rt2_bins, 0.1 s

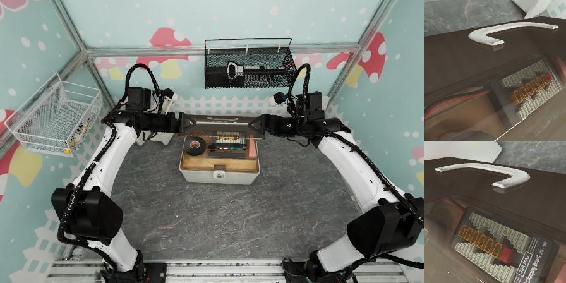R 425 -129 294, 50 68 -53, 39 -73 -56, 90. L 440 143 294, 43 -73 -53, -50 -68 53, 93. Camera -55 44 795, 63 0 -77, -1 -100 0

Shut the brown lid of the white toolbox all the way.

0 121 128 121 128 135 128 10 121 129 122 129 134 129 2
